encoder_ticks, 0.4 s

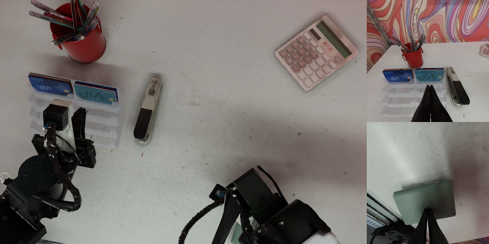R joints 45 84 47 -54 3 -21, 160 -151 51, 2 -4 -100, 91 -41 3, 5. L joints -29 54 14 18 -26 -9, 298 225 145, 93 -1 -35, -2 -100 -2, 0. Camera 158 -5 817, 23 6 -97, 18 -98 -1
2565,3005,2586,1437,2082,1813,5,1721,2666,2210,2250,1755,1949,0

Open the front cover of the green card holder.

2567,2998,2590,1434,2091,1816,0,1721,2666,2210,2250,1755,1949,0
